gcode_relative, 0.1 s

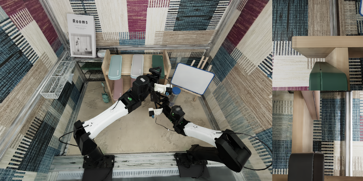R 339 -94 232, 87 49 -4, 3 3 100, 92. L 361 -78 448, 80 -61 -2, -1 2 -100, 92. Camera -106 58 904, 62 -1 -79, -3 -100 -1

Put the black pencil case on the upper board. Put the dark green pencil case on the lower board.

T1 G91 G1 X1.5 Y1.0 Z-1.0 A0.0 B0.0 C0.0 S88.2
T2 G91 G1 X1.4 Y-1.0 Z-0.1 A0.0 B0.0 C0.0 S88.7
